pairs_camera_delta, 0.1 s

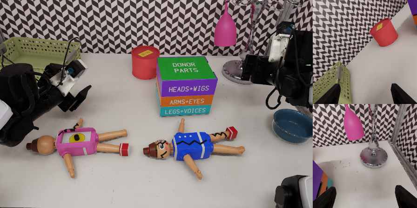R 291 -106 616, 4 -34 94, 100 10 -1, 88. L -224 -72 630, 36 -50 79, 68 72 14, 71. Camera 480, 3 -76 -65

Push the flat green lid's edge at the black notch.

R: position x=-23 y=+7 z=-8 rotation rx=-15.5 ry=-4.3 rz=-1.0 grip=-2 | L: position x=+63 y=-9 z=-6 rotation rx=+12.0 ry=-0.5 rz=+21.2 grip=-11
